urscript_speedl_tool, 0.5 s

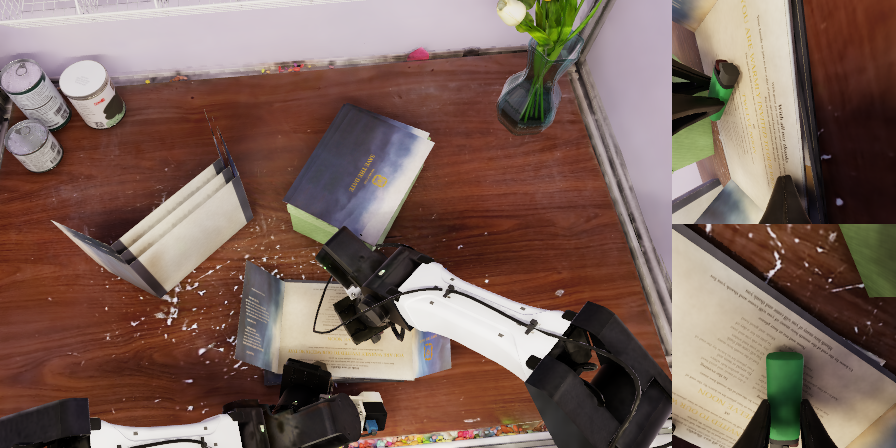R 31 842 246, -11 98 14, 86 3 51, 23. L -42 851 167, 23 72 66, -16 70 -70, 0. Camera 874, -2 90 43, 100 2 0

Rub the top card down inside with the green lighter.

speedl(in_tool([0.016, -0.032, 0.004, 0.02, -0.01, -0.16]), a=5) # right
rq_move(255) # right
speedl(in_tool([-0.016, 0.014, -0.014, 0.01, -0.11, -0.12]), a=5) # left
rq_move(255) # left
